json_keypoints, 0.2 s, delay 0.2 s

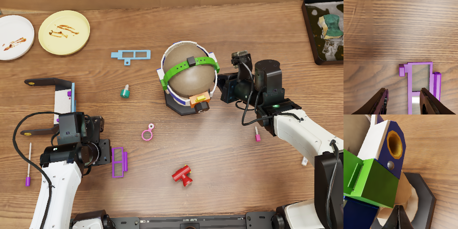R 405 -89 123, 60 62 -50, 41 -78 -47, 0. L 218 252 66, 26 -10 -96, 2 -99 11, 31. Camera 36 34 888, 33 1 -94, -3 -100 -3
{"right": {"points": [332.8, -162.8, 183.3, 401.2, -80.8, 127.8, 409.4, -96.5, 118.4]}, "left": {"points": [186.3, 263.4, 181.1, 218.6, 226.0, 68.7, 217.3, 277.1, 63.1]}}

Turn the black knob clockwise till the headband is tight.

{"right": {"points": [388.3, -179.4, 188.9, 425.9, -78.3, 135.3, 439.7, -89.9, 126.7]}, "left": {"points": [186.3, 263.4, 181.3, 218.5, 225.6, 68.9, 217.2, 277.5, 63.3]}}
